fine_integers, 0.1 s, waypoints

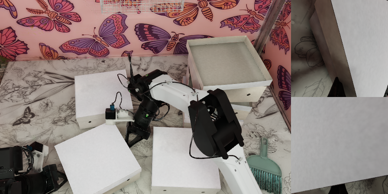R 288 47 49, -50 45 -74, 85 8 -52, 0. L 172 231 53, 45 -52 -73, 14 -77 63, 0. Camera -117 1 803, 62 -1 -78, 0 -100 1
28755,4738,4931,-17472,-16553,770,0,17158,23060,5267,24257,3789,5179,0

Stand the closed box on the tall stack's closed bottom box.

28473,5564,10042,-18055,-15411,-87,0,17901,22289,10369,24037,3559,5630,0
